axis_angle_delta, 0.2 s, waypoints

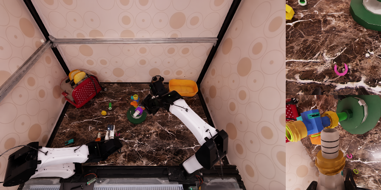R 309 -60 243, 32 56 -77, -48 -60 -64, 31. L 200 124 69, 77 -9 -63, -12 -99 -1, 42. Camera -131 -52 878, 64 -1 -77, -1 -100 1

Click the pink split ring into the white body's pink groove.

right position: 0.0 0.0 0.0; rotation: -0.36 -0.79 0.49 0.1; gripper: 2.1
left position: -0.3 -0.6 -1.1; rotation: -0.03 0.82 0.58 6.3; gripper: 4.2
